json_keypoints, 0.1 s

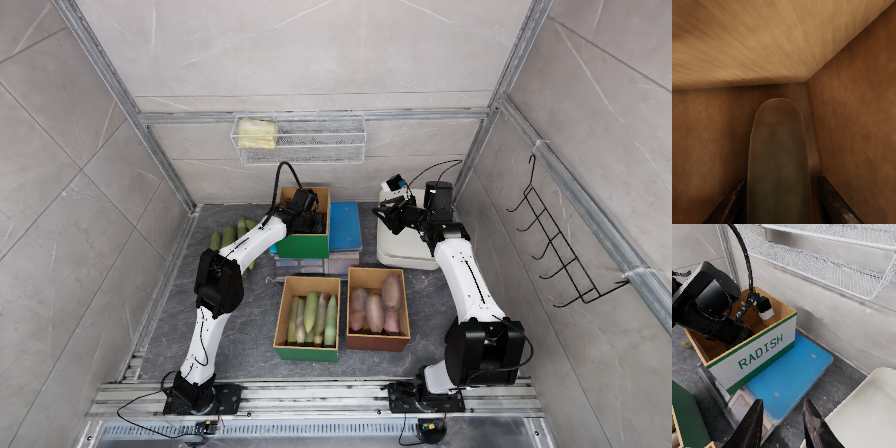R 425 -193 324, 64 67 -37, 72 -69 0, 30. L 523 4 128, 53 -30 -79, -17 -95 25, 51. Camera -109 -72 913, 63 1 -78, -1 -100 -2
{"right": {"points": [348.0, -273.8, 368.0, 407.3, -176.1, 323.6, 443.5, -210.8, 323.8]}, "left": {"points": [460.1, 39.9, 223.7, 517.5, -29.9, 137.2, 529.3, 37.4, 119.6]}}

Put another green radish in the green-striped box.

{"right": {"points": [348.0, -273.8, 368.1, 407.3, -176.1, 323.7, 443.5, -210.8, 324.0]}, "left": {"points": [450.1, 45.6, 257.7, 511.9, -24.5, 174.7, 524.5, 42.4, 157.3]}}
